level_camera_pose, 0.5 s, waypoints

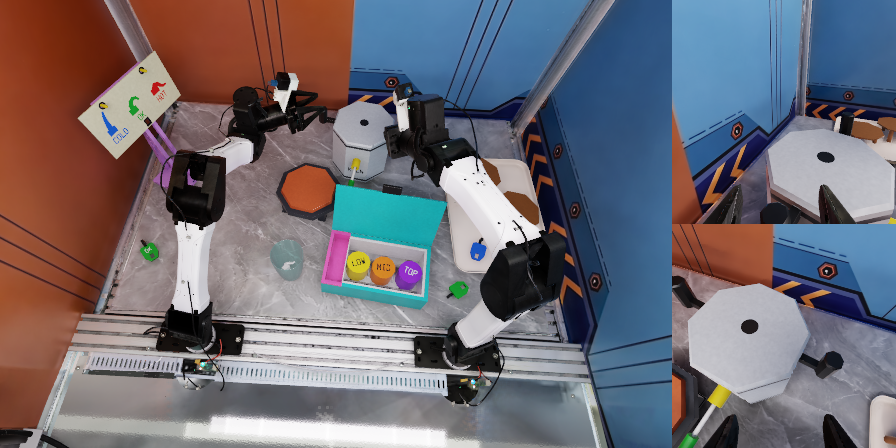R 161 659 593, -16 59 79, 96 -8 25, 50. L -39 693 720, 93 -6 36, 36 -1 -93, 49. Camera 913, 2 89 46, 100 -2 0
R540665398484559579596492525050 L490673430593494536536499407049

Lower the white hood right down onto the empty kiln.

R550671412492550586599499510050 L490673430593493536536499407050
